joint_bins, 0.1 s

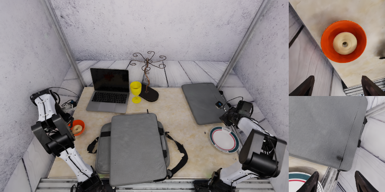R joints -26 91 55 -12 -8 -62, 388 -468 117, 67 -17 -73, 42 -72 55, 57. L joints 35 114 104 -80 0 61, 304 527 139, -1 0 -100, -43 -90 0, 75. Camera -128 63 876, 66 0 -75, 0 -100 1

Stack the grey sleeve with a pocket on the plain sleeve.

119 131 126 134 120 108 184 128 128 128 128 128 128 214
